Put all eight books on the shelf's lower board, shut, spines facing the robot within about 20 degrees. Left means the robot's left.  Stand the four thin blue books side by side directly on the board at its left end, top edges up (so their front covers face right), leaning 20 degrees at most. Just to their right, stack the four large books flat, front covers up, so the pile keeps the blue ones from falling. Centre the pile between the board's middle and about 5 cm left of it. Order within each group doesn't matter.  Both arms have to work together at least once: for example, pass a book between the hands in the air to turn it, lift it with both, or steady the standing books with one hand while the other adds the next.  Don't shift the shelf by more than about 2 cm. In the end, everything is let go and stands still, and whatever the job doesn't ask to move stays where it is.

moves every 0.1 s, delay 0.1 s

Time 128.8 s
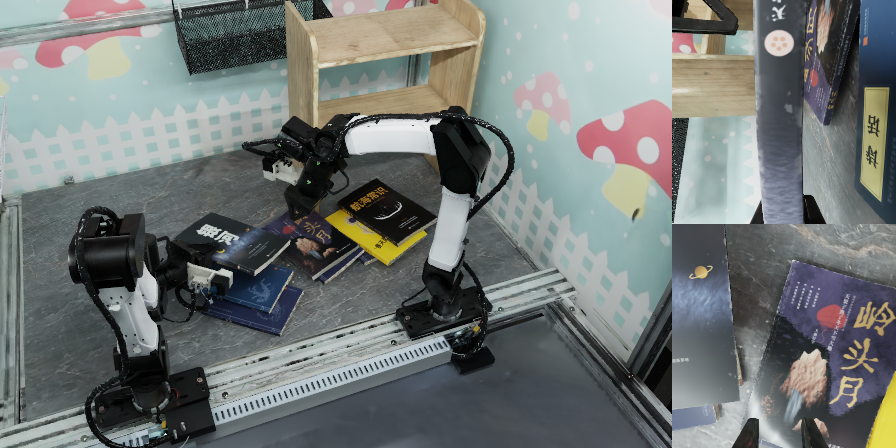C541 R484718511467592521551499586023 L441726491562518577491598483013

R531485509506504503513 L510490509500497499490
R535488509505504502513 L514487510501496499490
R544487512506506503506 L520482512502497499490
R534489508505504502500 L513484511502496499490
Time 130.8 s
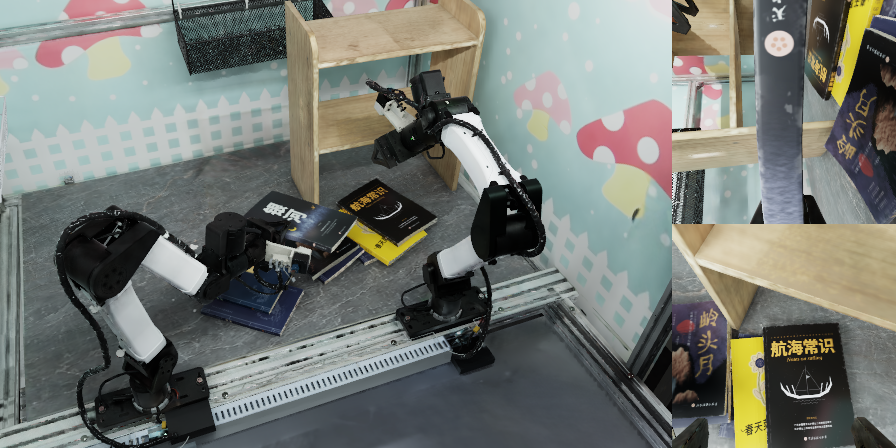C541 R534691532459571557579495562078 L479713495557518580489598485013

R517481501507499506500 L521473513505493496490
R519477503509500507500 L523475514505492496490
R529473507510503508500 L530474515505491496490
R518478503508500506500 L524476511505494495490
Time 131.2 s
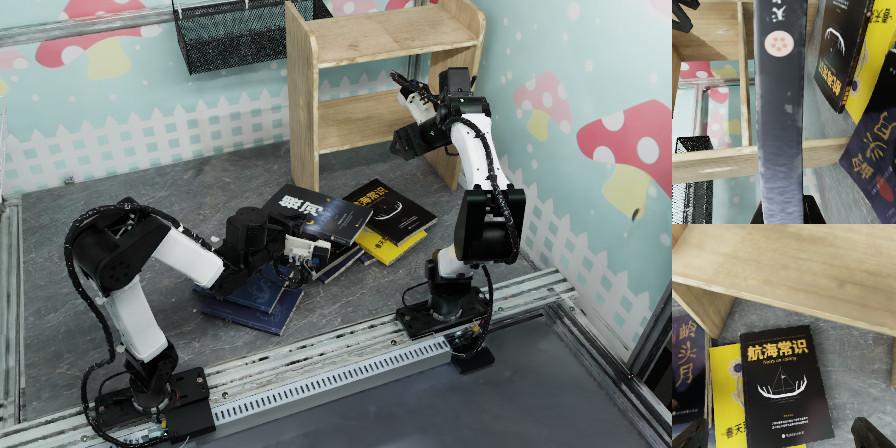C541 R544686535460566564583496555078 L488710497555517582489599487013

R515478502509499506500 L522474512505493495490
R517479504508499507500 L523474514505492495490
R527476507509502508500 L530471517505491495490
R517480504507500506500 L524474512504494495490
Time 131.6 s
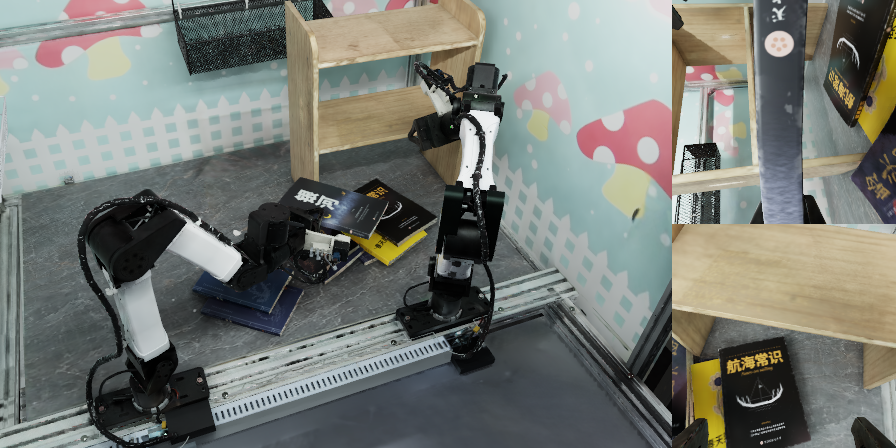C541 R554680538462558572587497549078 L497707499552515584490599489013

R514480503508499506500 L522475513504494495490
R517479503509500507500 L522476516504492496490
R527475506510502508500 L529475520504492496490
R517480505508500506500 L522477515504493496490
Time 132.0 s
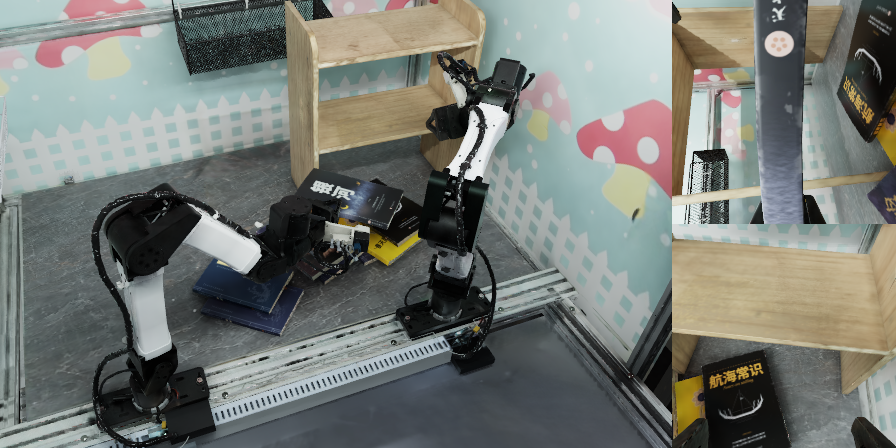C541 R564675540464551578590499543078 L505703502549513586491599490013

R502486502506497504500 L522475517504493495490
R493491499505495502500 L523473523504491496490
R492492498504496501500 L525473525504492496490
R493493498504497501500 L525472528505491496490
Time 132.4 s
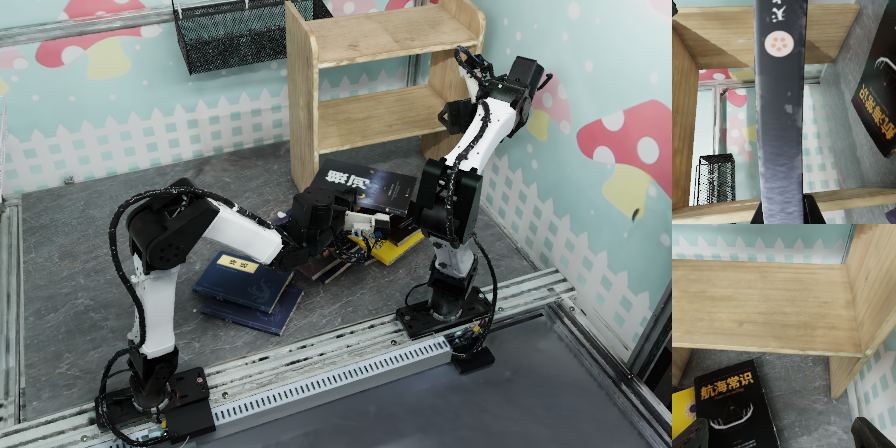C541 R568672541464547580591501541078 L514699507545511589492599492013

R494494498504497500500 L522473531505491496490
R495494498503498500500 L519476531504491497490
R496496498 L514477535504490498490
R498499499 L510476538504489498490
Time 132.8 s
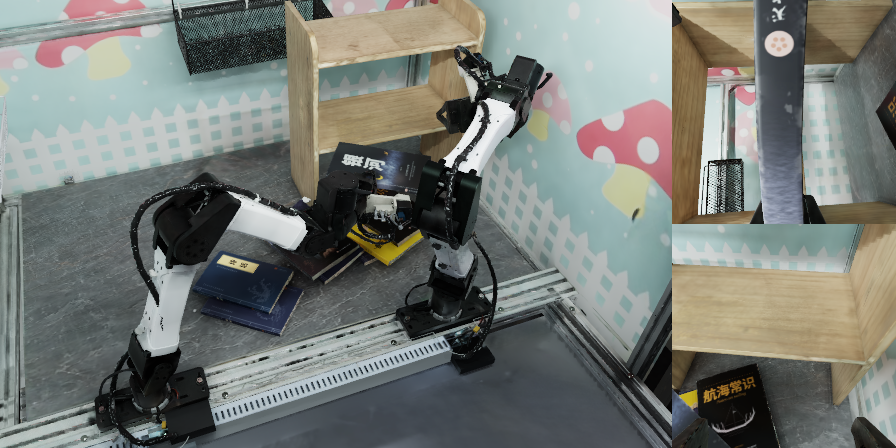C541 R567671541462545581590500543078 L522694515540508591495600494013

L506477538504490498490
L500479542504489498490
L497481544504488498490
L498482541504488498490
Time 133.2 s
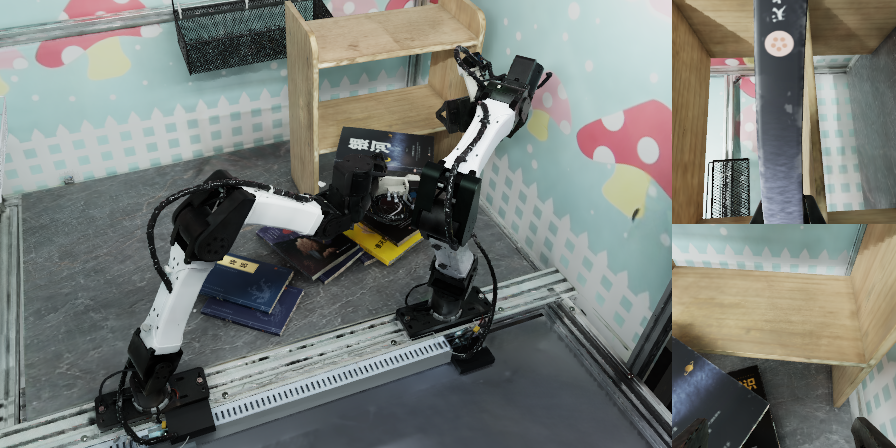C541 R567670541462544581590500543078 L526690527532505594496600496013

L495483542504487498490
L493484543504486498490
L492485537504487498490
L490487534504486498490
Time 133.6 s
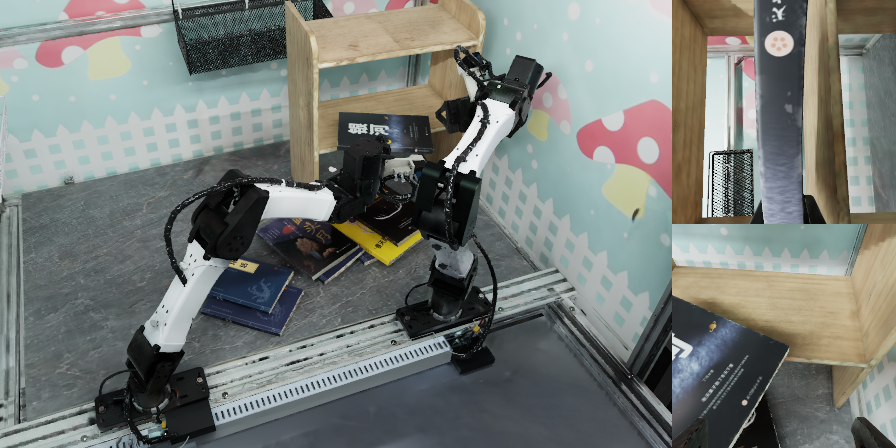C541 R567670541461544581590500543078 L526687539522502598498600498013

L490490531503484498490
L495496529502486498490
L497503525501489498490
L497508520500491499490
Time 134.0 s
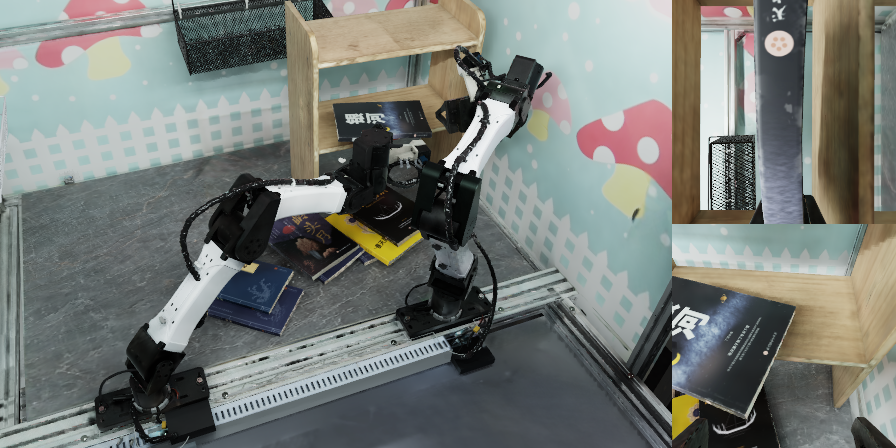C541 R567670541461544581590500543078 L526687549510500599499600500013

L496505513500494499490
L496503509500495498490
L495499507501496497490
L496497507502497496490
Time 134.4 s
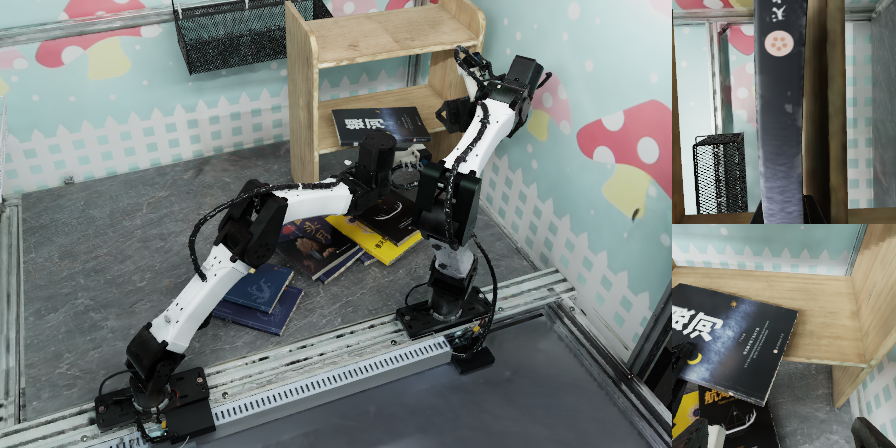C541 R567670541461544581590500543078 L527693552506503600497600497013

L496498507502497496490
L495496507502497496490
L495496506502497496490
L495495505502498495490
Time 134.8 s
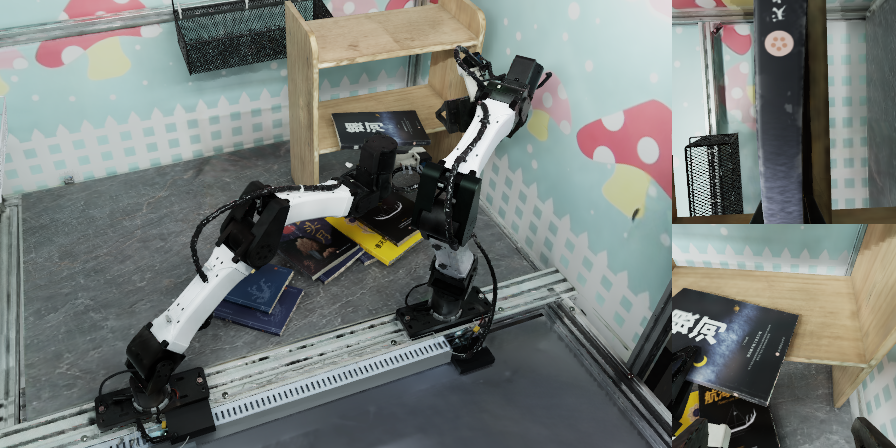C541 R567670541461544581590500543078 L527696553506504600496600496013

L495497505502498496490
L495497505502498496490
L496497504502498496490
L496497504502498496490
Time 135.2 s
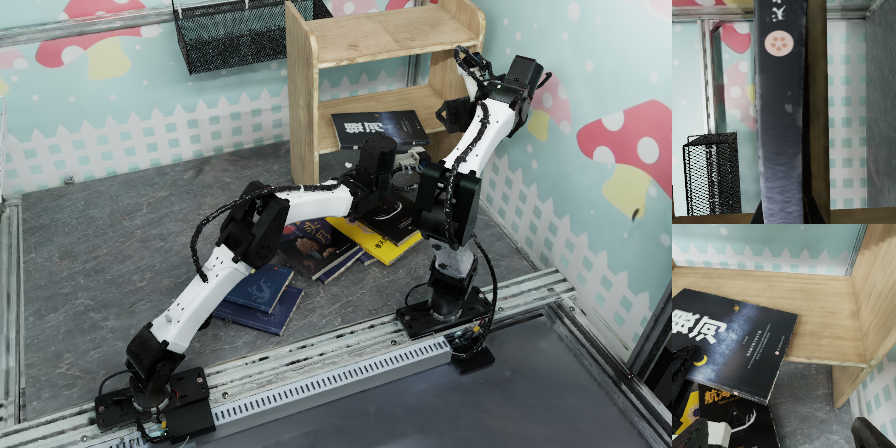C541 R567670541461544581590500543078 L527696553505504600497600496013

L497497504502498496490
L497497504502498497490
L497497504502498497490
L496496504502498497490
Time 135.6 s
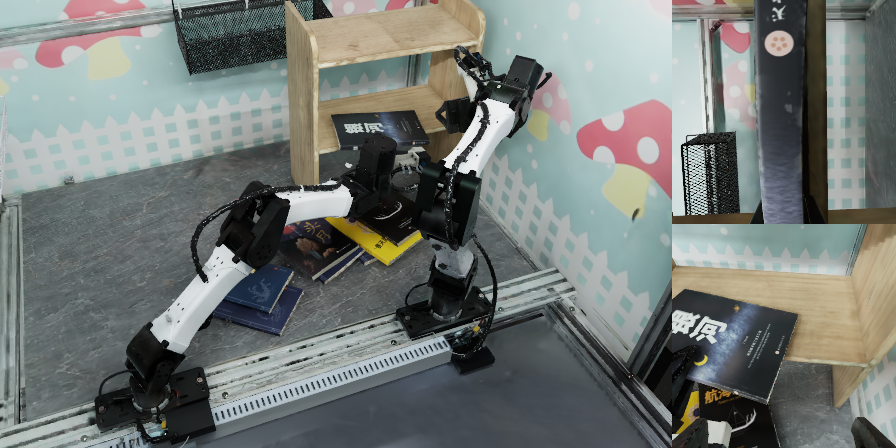C541 R567670541461545581590500543078 L527696553505504600498600496013

L496495503502498498490
L497495502502498498490
L498494501
L500494500
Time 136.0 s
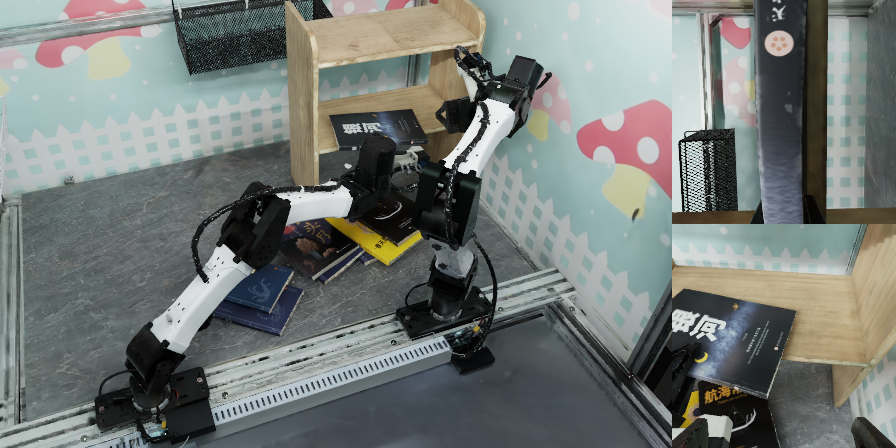C541 R567670541462545581590500543078 L526697554504503600499600497013

L501494499
L501494499
L501496499
L501497499
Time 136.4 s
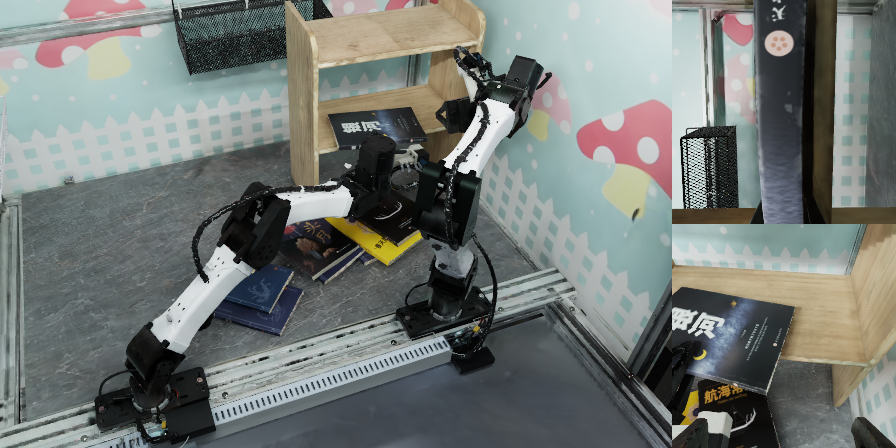C541 R567670541462545581590500543078 L525696555503502600500600498013

L501498499
L501498499
L501498499
L501499499
L501499499
L501499499
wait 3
L501501499500501501514
L500503498
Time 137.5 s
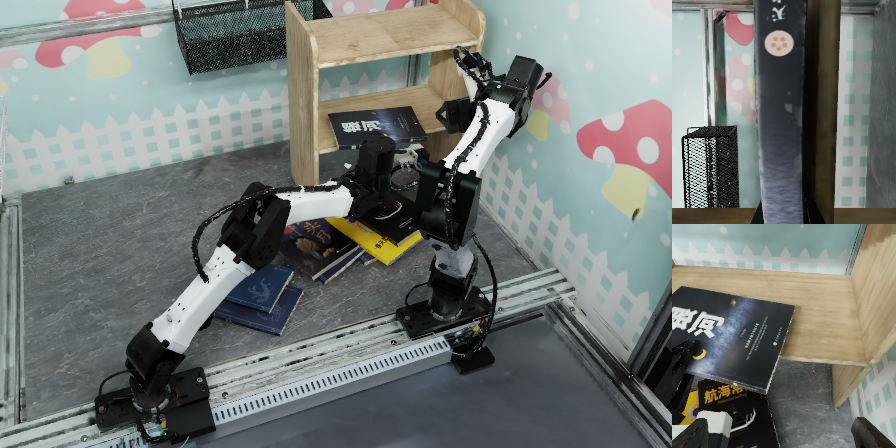C541 R567670541462545581590500543078 L525695555503502600501600498014

L500505498500500500517
L499510498499500501506
L499512498498500502519
L499514498497500503517
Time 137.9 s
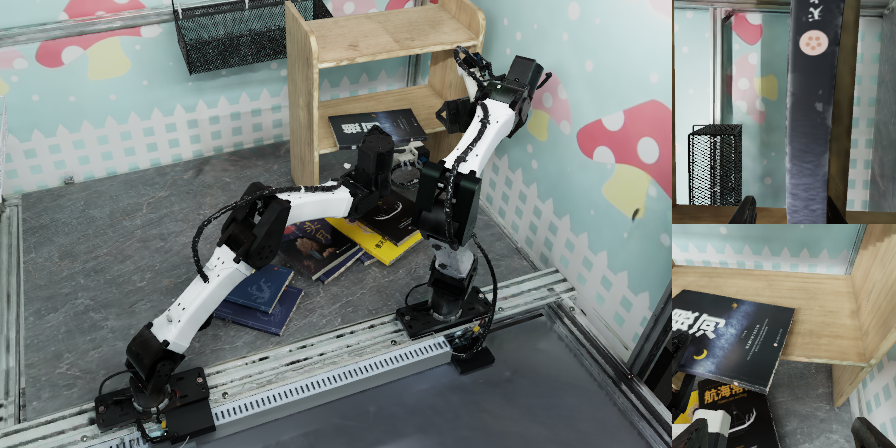C541 R567670541462545581590500543078 L525694555503499600503600501035

L499512495497500503517
L498513492496500504508
L497514484496500504500
L498511475496500504500
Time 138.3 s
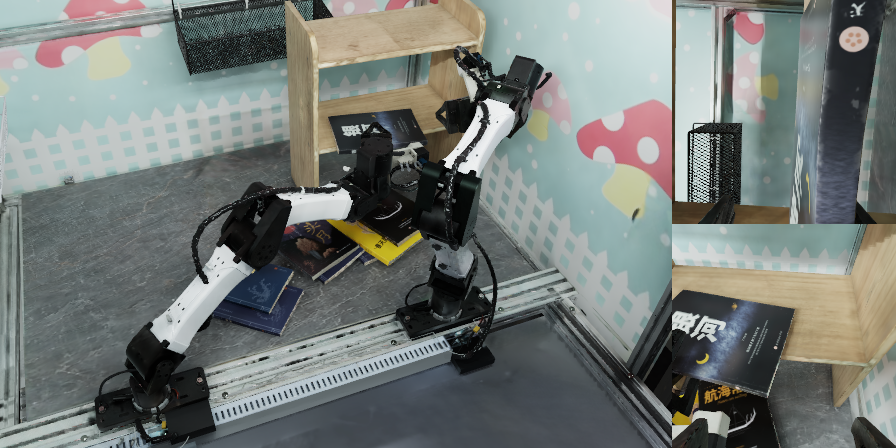C541 R567670541462545581590500543078 L525695554503499600504600501055

R494503500 L499505463497500503500
R488505499501501501500 L499499455497499503500
R490503499 L497499467497499503500
R488502500504503501500 L484505473494504504500
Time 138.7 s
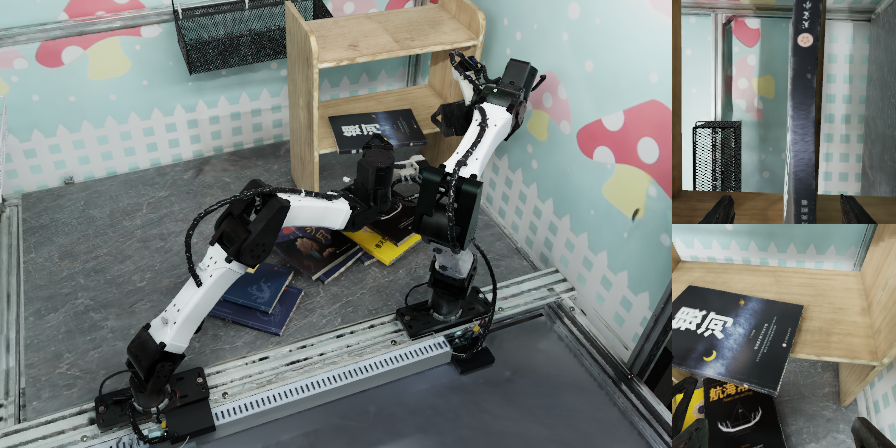C541 R563673540460545580589501545078 L526695543505499600503600500055

R484503502505505501500 L471516477491509507500
R484505503504504501500 L469522483489509508500
R481503503506506501500 L473519485489513506505
R478504505507508502500 L478522484488516506505
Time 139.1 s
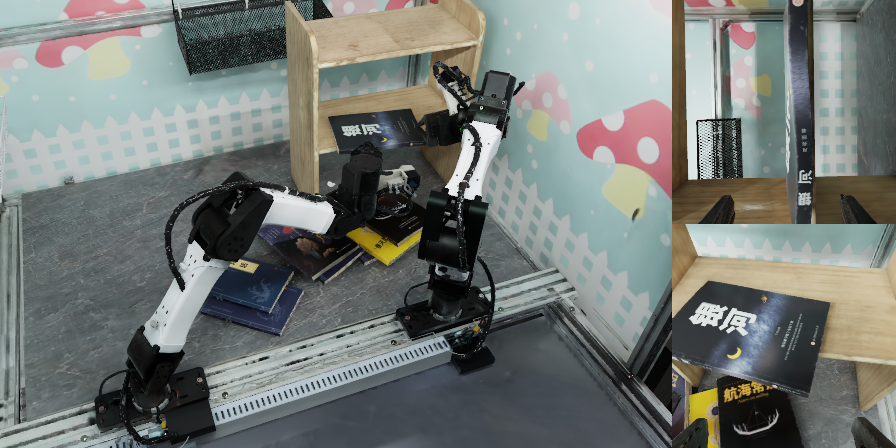C541 R555676538459544580589500546078 L519694535511504599499600496056

R479506505506509502500 L481529482487516507500
R480503506508511503500 L482532483486517508500
R482502509510513504500 L482536482485518509500
R485502509510512504500 L483540483485516510500
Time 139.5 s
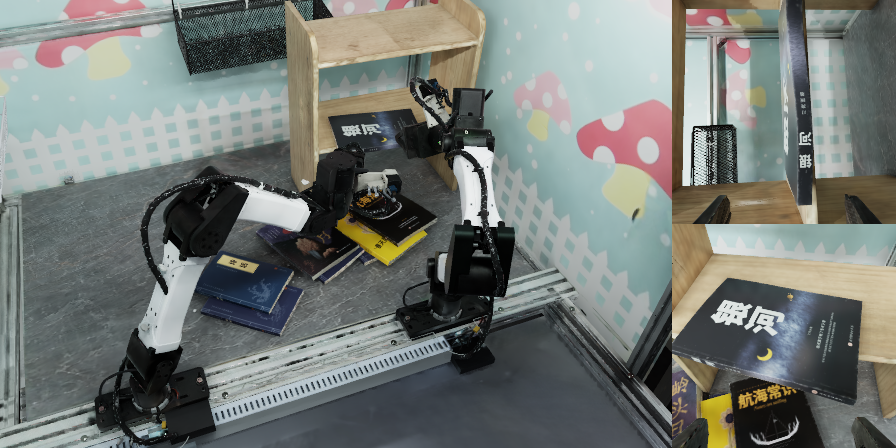C541 R544682535458541581589499546078 L512695531525509596497600491060

R484501509510513505500 L483542483484516510505
R483497509512514506500 L485543483484517510505
R484496509512513506500 L486544483484516510500
R485499511512514507500 L486544484484516511500
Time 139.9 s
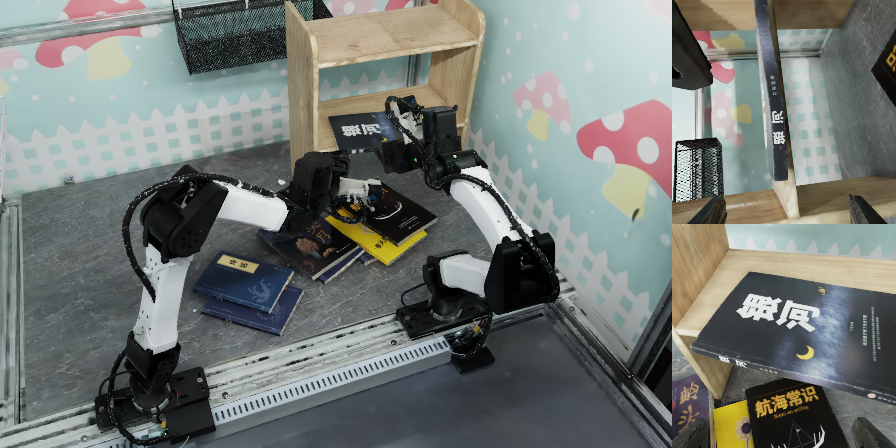C541 R533690533458538583589498546078 L506698528537517591491598485064

R486499514513516508500 L487545484484517511500
R487497513513514508500 L488544484485515511500
R491497516511513508500 L487547484484515511500
R497495520510512509500 L487548483483517511500
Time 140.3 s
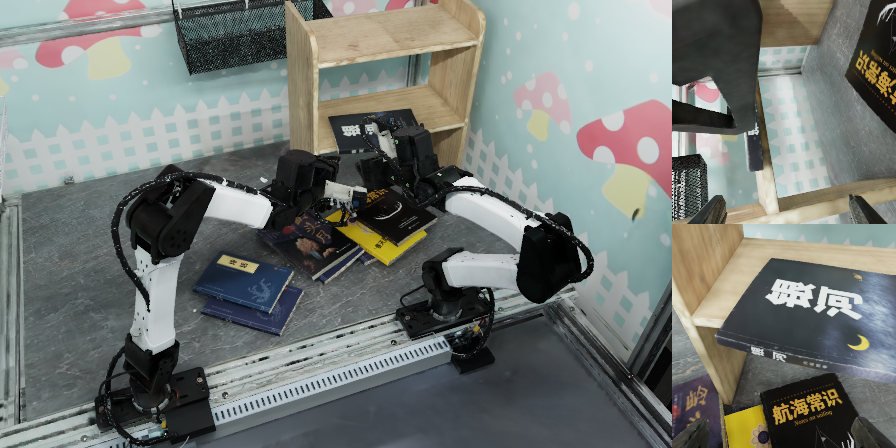C541 R524698533462534586591496542078 L502702527548525584485597480064

R499492522509510509500 L487549483483517511505
R498491521508507508500 L486549483483516511505
R497484521508505508500 L490547482484515510500
R498482521508503508500 L492546481484514510500
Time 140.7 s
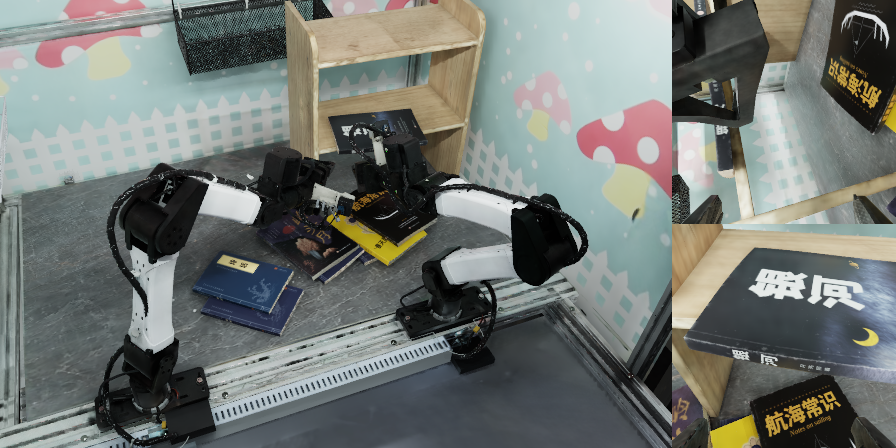C541 R523703538467533588593496536078 L499707527556532576478595476069

R501480524508503507500 L493542482485511509500
R502481526507502507500 L493540483486508508500
R501481525507500506500 L494536484488506507500
R500478524507499505500 L495534486489504506500
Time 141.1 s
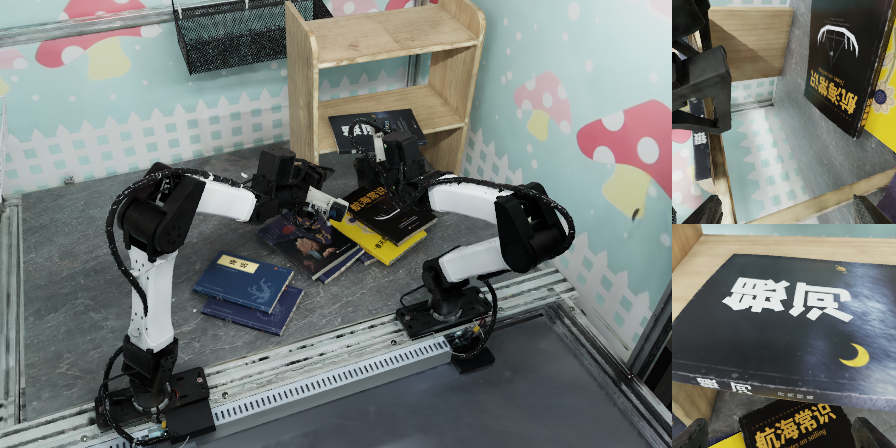C541 R525704544471533590595497532078 L498710526562537569473593474069

R499475524508499505500 L494533487489503506500
R498472524509499505500 L493533487489502506500
R498469524510499505500 L493533488489502506500
R498467523510499506500 L493533488489501506500
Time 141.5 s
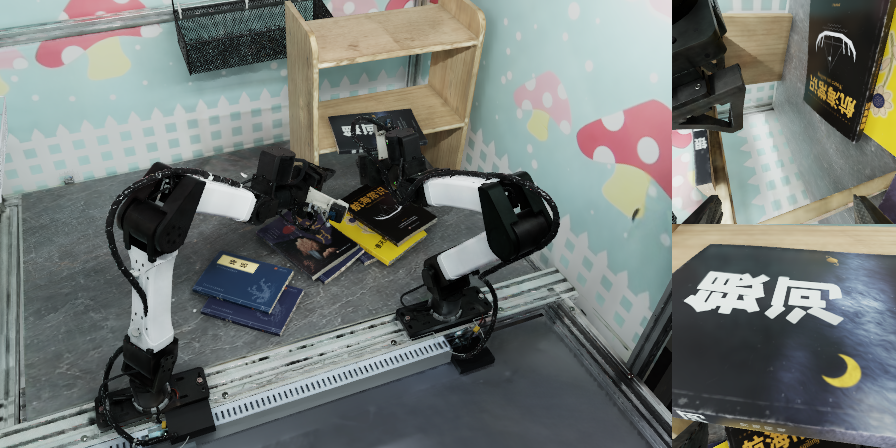C541 R526707549471535589595498532078 L499710525563537568472593474069

R498465522511499506500 L493531489490501506500
R497464518511499505500 L495525491491501505500
R497464517511499505500 L497516494494501503500
R497464518511499505500 L498509497497500502500
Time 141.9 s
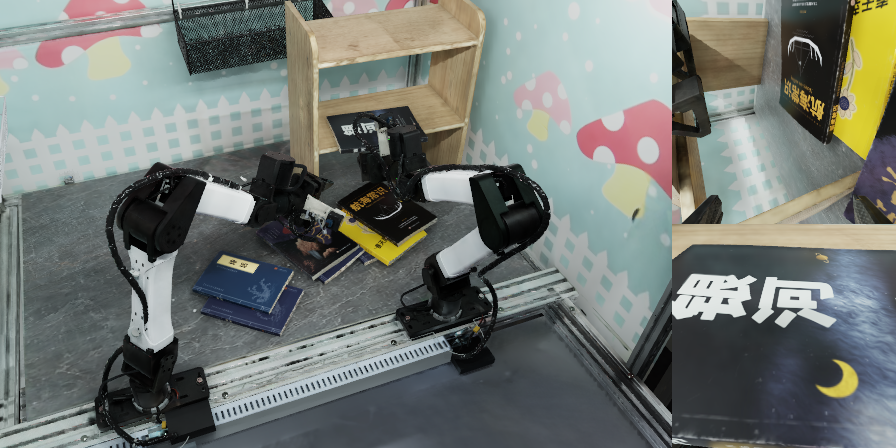C541 R527708552471535589595499532078 L497717523562545564468589468069

R498465520511499505500 L499505499
R498465520511499505500 L500503500
R498465517512499504500
R497465514512500504500
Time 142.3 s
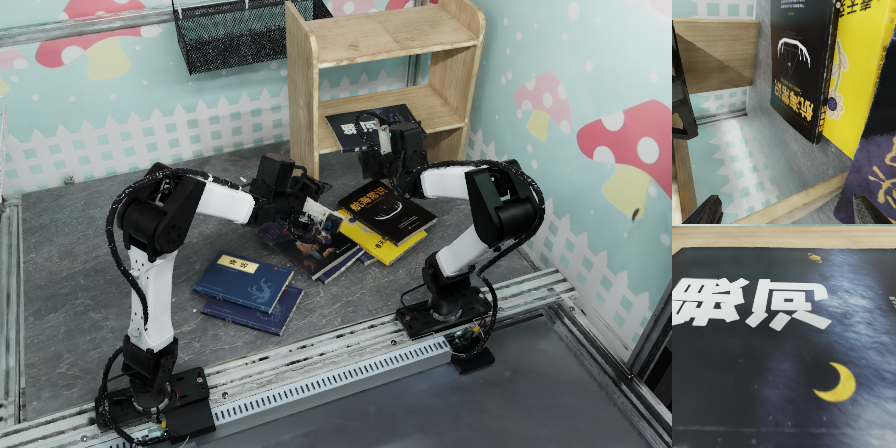C541 R528708554470535589595499532078 L497718522561547563467588466069

R497465512512500504500
R497465512511500504500
R497465512511500504500
R497466512511500504500
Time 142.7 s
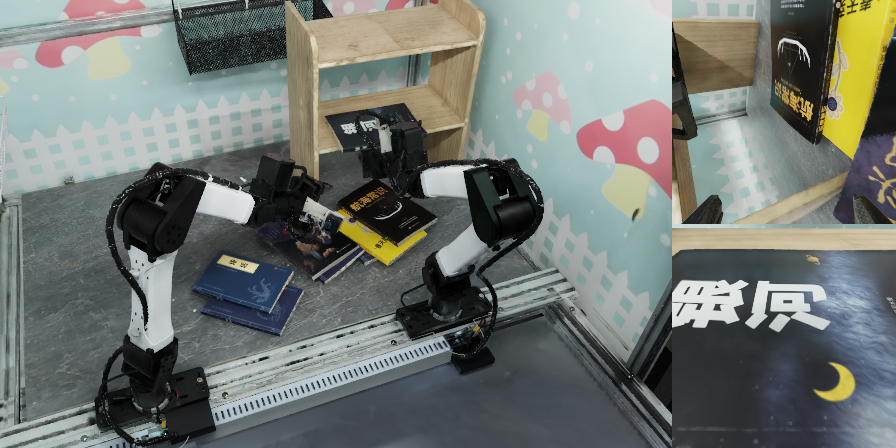C541 R528707555470535589595499533078 L497718522561547563467588466069

R497468510510500504500
R498476507508500504500
R499482505506500503500
R499483505506500503500
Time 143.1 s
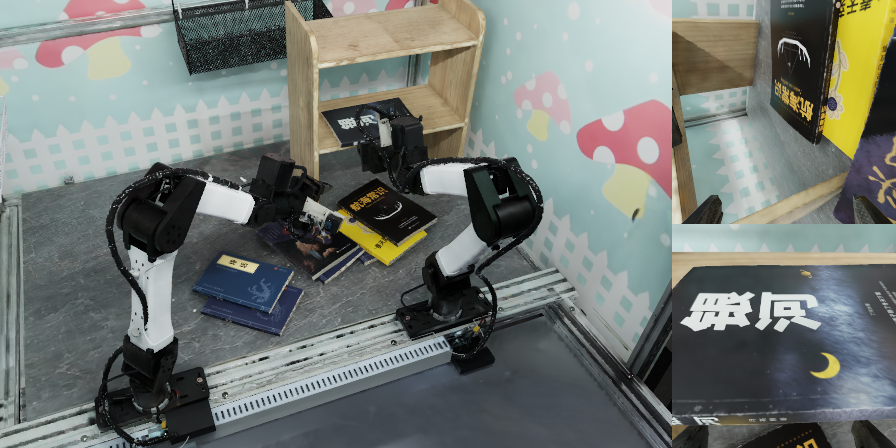C541 R527703556469531590594499533078 L497718522561547563467588466069

R499483505506500503500
R499483505506500503500
R499483505506500503500
R499483505506500503500 L500498501
R499490494505500502491
R500496484504500502491
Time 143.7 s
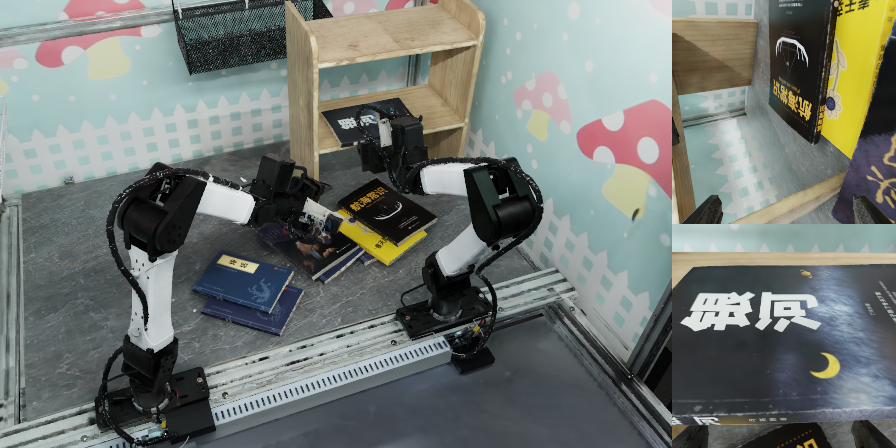C541 R527703556469531590594499533077 L497719522561547563467588466069

R490487474501497501475
R483486466494495498479
R470492468487493495469
R464496475482494492479
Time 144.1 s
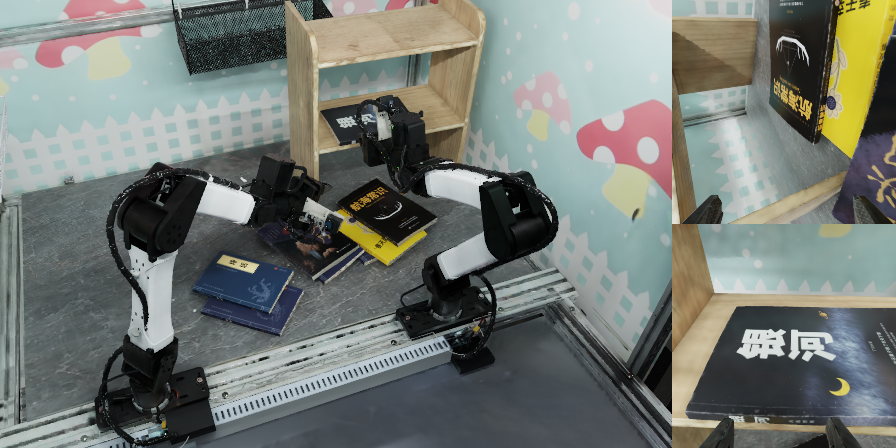C541 R521690551462520590592499539045 L496719522561547564467588466069

R464512485480496491472
R467528493479499489481
R481539496481502489491
R487540501485503491488
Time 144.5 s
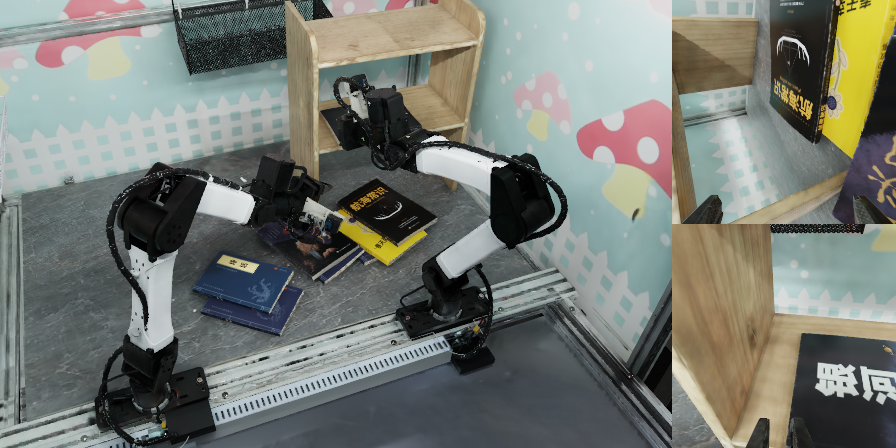C541 R506681547453528584587501548012 L497718522561547564467588466069

R490534504489504493488
R491531510491504495500
R491528512493503496500
R495524514495503497500
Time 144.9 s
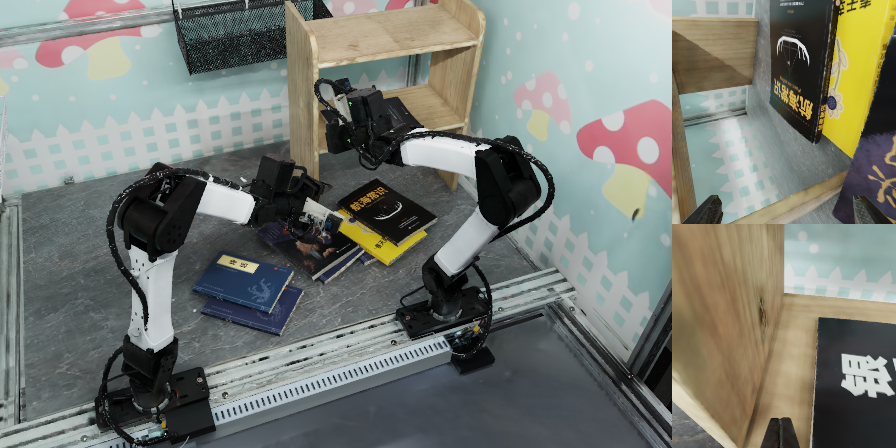C541 R500688550455536582588500548000 L497718522561547564467588466069

R496521515496503498500
R497520517496503498500
R498520518496502498500
R498521516496502498500
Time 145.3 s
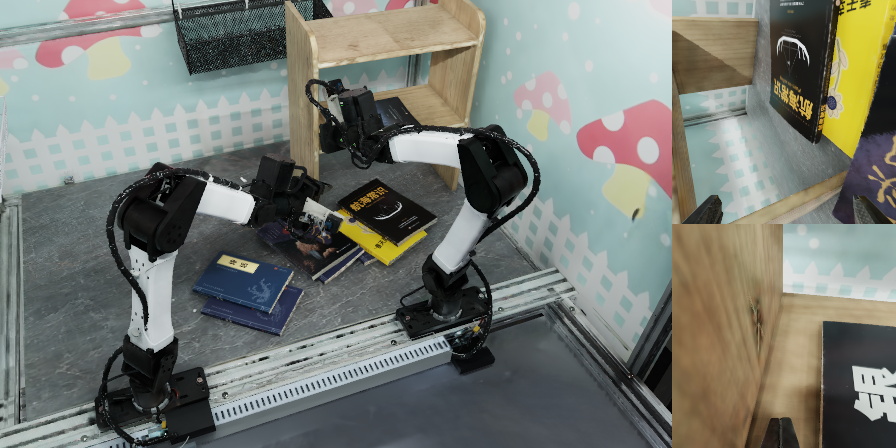C541 R497691556457537582589499547000 L497718522561547564467588466069

R499522514496501498500
R502521511496501498500
R505521510496502498500
R510518507496504497500
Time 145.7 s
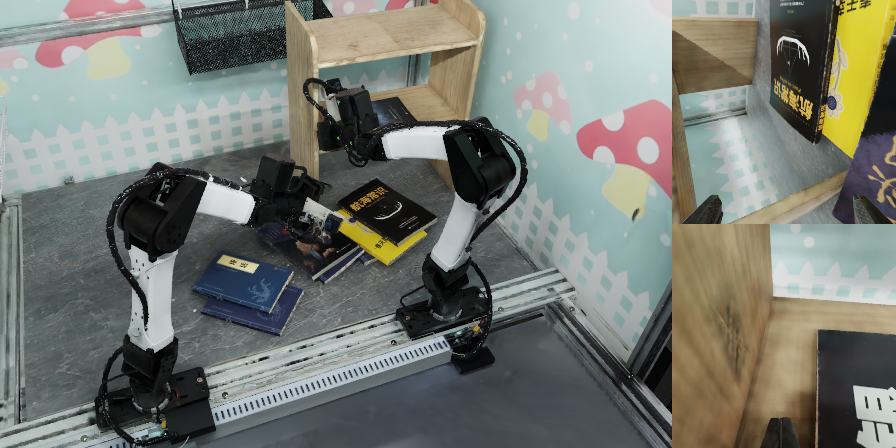C541 R497694562458536583589500545000 L497718522561547564467588466069

R513517505496505497500
R517516505496506497500
R521517506495507497500
R522518506495508496500
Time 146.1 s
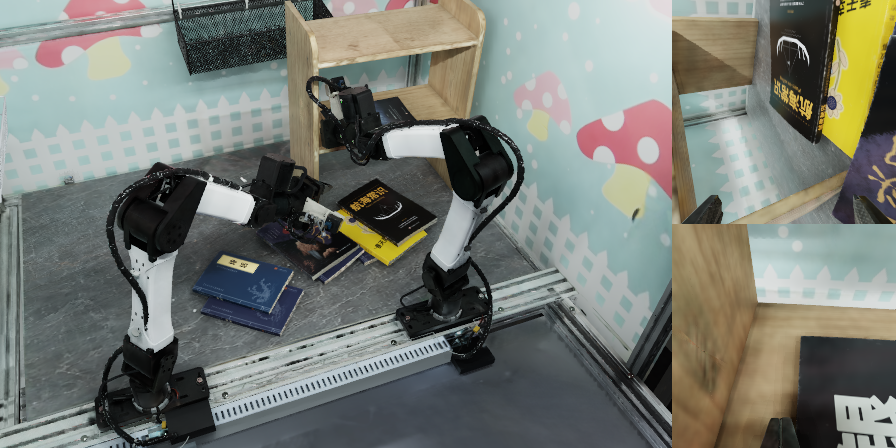C541 R499694565460535585591501542000 L497718522561547564467588466069

R521519505494508496500
R517519501494507496500
R514519500494507497500
R508518495494505497500
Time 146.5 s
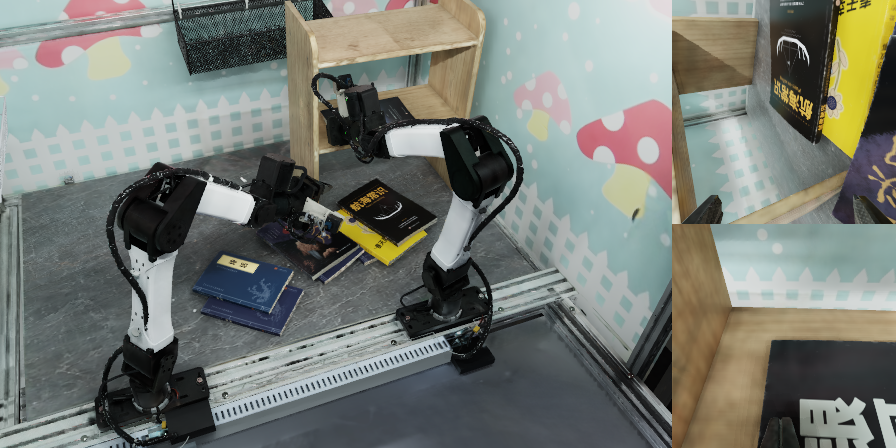C541 R503694568465535587593500537000 L497718522561547564467588466069

R504517493494504497500
R501516491494503497500
R500514490494503497500
R499513489493502497500
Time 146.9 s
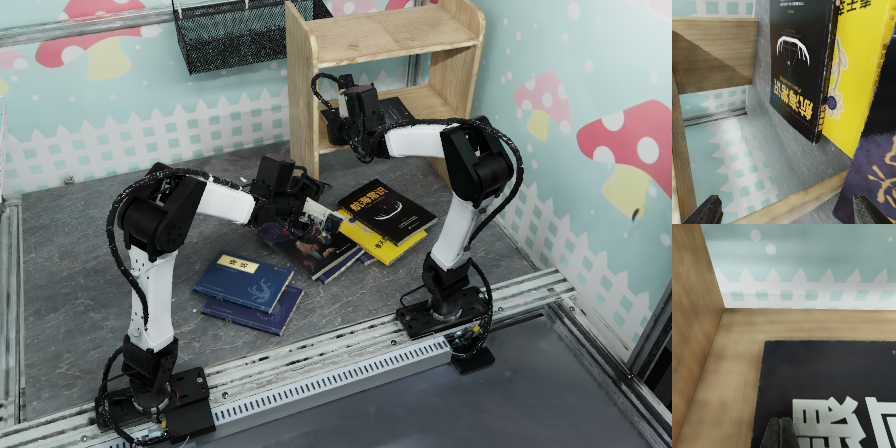C541 R504693568467534588593500536000 L497718522561547564467588466069

R499513488493502497500
R502516489493502497500
R504519490493502496500
R506519491493503496500
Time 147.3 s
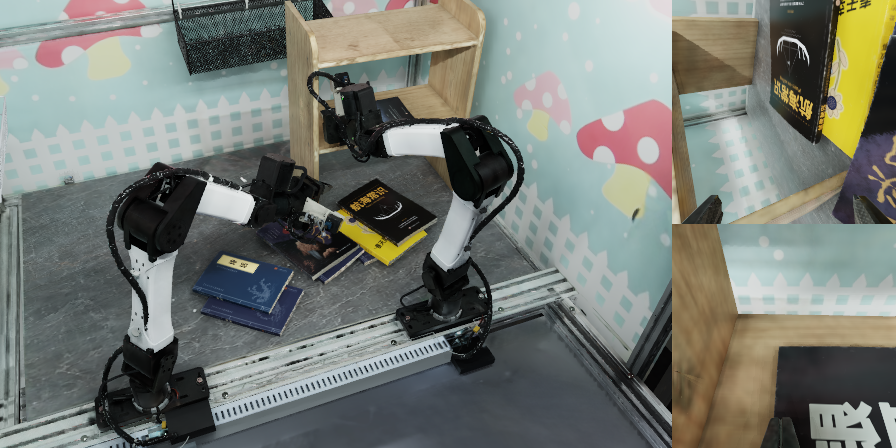C541 R502692567465533588593500537000 L497718522561547564467588466069

R506519491492503496500
R506519491492503496500
R506519491493502496500
R506516493494502497500
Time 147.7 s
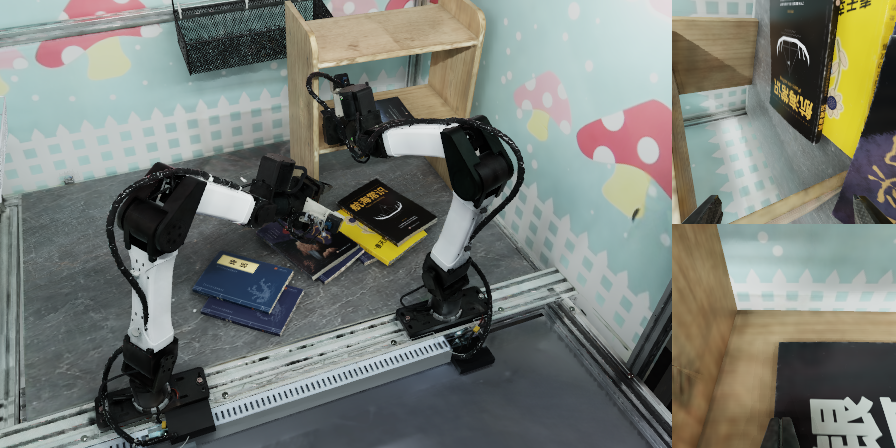C541 R502693566467535587593500536000 L497718522561547564467588466069

R505513494495501498500
R504510495496501498500
R503508496
R502506497
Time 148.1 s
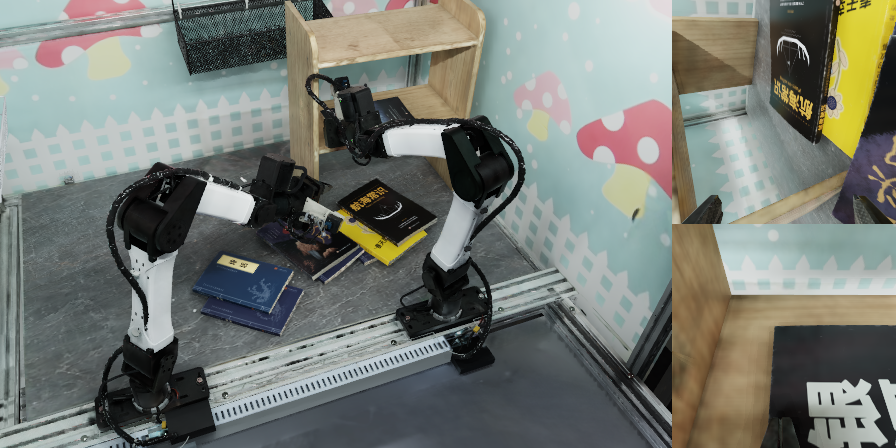C541 R503695565468539587594500534000 L497718522561547564467588466069

R501506499
R501506499
R501506499
R501506499
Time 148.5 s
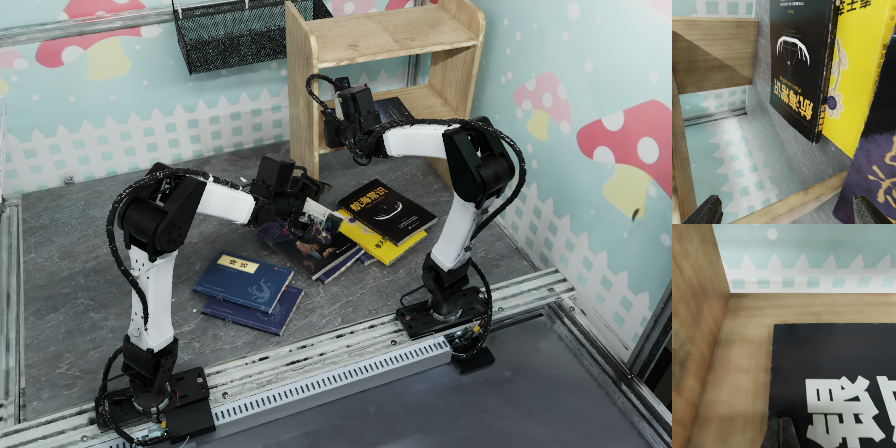C541 R503695565469539586594500534000 L497718522561547564467588466069

R500506500
R500505500
R500505500
R500505500
R500505500
R500505500
R500505500
R500505500
R500505500
R500505500
R500505500
R501497489499499499500
R503489479499498499500
R512485469498497499500
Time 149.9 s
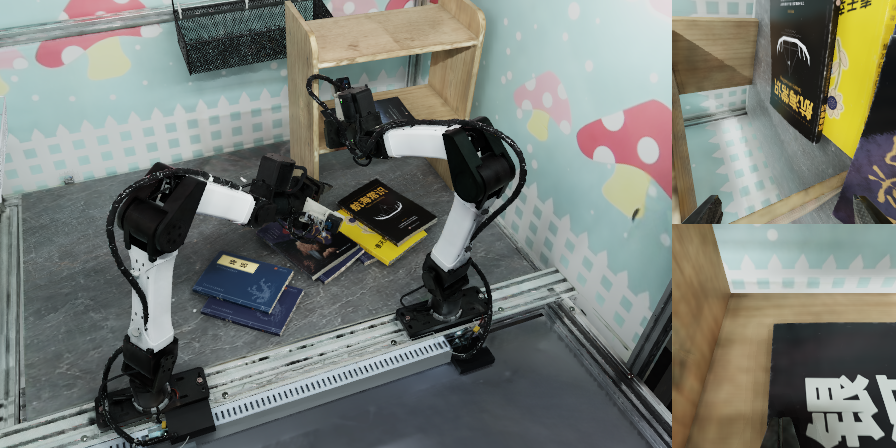C541 R503695564469539587594500534000 L497718522561547564467588466069

R521481463498497499500
R520480470
R523480473501498501500
R527483475501497502500
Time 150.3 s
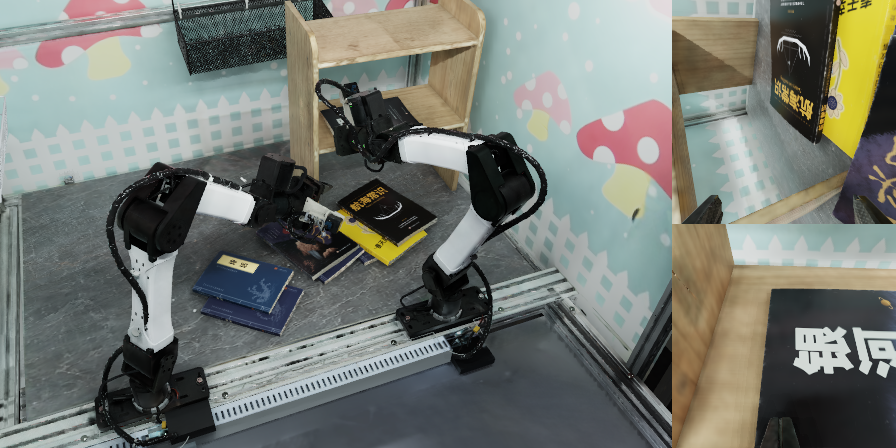C541 R509694554468544584593498536000 L497718522561547564467588466069

R532485473501497502500
R523482482503497503500
R523488489502494502500 L502500501
R526496495501491500500 L503501503499501500500
